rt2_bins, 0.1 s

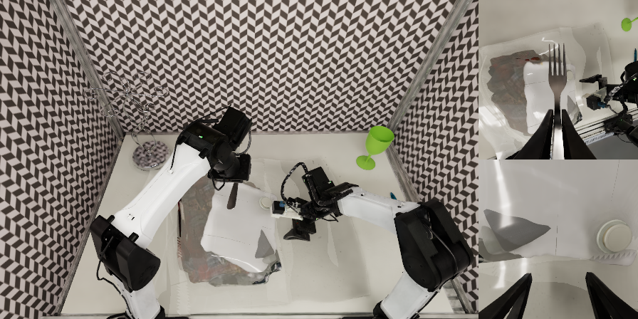R 286 -79 58, 2 57 -82, 100 -1 2, 79. L 332 75 263, 33 -23 -92, -18 -97 18, 11. Camera -109 67 878, 63 0 -78, 0 -100 0

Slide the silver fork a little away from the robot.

0 128 128 128 128 128 128 45 128 128 128 128 128 128 255
